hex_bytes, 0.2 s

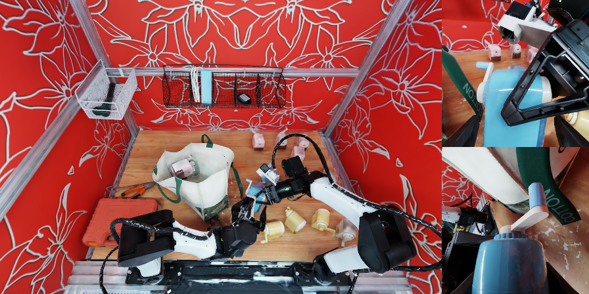R 142 725 364, -86 50 -7, 38 73 56, 59. L 128 723 337, 44 19 88, 90 -12 -42, 81. Camera 880, 0 76 65, 100 0 0

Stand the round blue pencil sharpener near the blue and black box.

7FF7FB8027FD8057FACA77FA7F67E38008008001CC
